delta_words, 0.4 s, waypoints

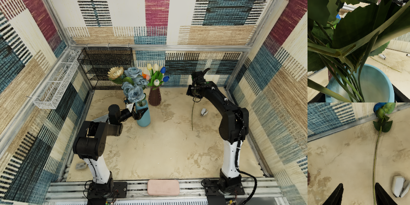R 266 729 663, 4 81 58, 96 14 -26, 49. L -71 695 536, 81 0 58, 58 -2 -81, 77. Camera 884, 0 78 62, 100 0 0

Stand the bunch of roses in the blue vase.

R right 26 down 60 away 10 tipnear 13 cw 7 tipright 4 close 1 L right 0 tipaway 0 close 42
